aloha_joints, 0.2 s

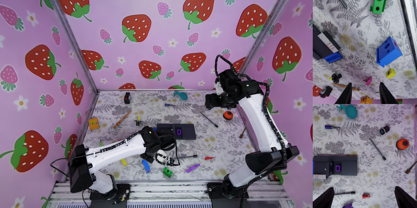R joints 13 93 112 -83 6 11, 349 -245 308, 45 1 -89, 0 -100 -1, 92. L joints -63 85 73 -75 -13 58, 152 93 159, 22 6 -97, -85 51 -16, 41. Camera -123 66 883, 64 0 -77, -1 -100 0
[-1.097, 1.479, 1.267, -1.313, -0.235, 1.004, 0.45, 0.230, 1.621, 1.952, -1.444, 0.098, 0.199, 1.00]

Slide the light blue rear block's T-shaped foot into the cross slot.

[-1.173, 1.430, 1.169, -1.287, -0.259, 1.170, 0.45, 0.230, 1.621, 1.952, -1.444, 0.098, 0.199, 1.00]
